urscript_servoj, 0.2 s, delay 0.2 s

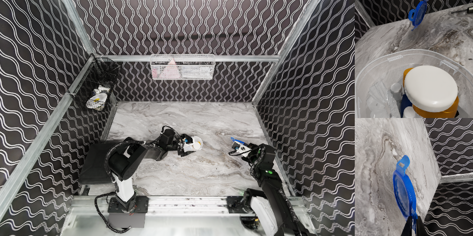R joints -11 41 18 -5 -9 -70, 280 -333 134, 88 -1 -48, 43 -43 80, 4. L joints -35 104 42 36 38 33, 300 -33 97, 22 -91 -35, -95 -13 -27, 76. Camera -126 58 886, 63 0 -78, 0 -100 0
servoj([-0.1924, 0.7123, 0.3081, -0.0958, -0.1547, -1.2262]) # right
rq_move(244) # right
servoj([-0.6132, 1.8228, 0.7412, 0.6335, 0.6645, 0.5790]) # left
rq_move(47) # left

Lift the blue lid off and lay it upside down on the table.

servoj([-0.4334, 1.1586, 0.2372, 0.2740, -0.2057, -1.7765]) # right
rq_move(255) # right
servoj([-0.8312, 1.7787, 0.8821, 0.3531, -0.1181, 0.7987]) # left
rq_move(162) # left
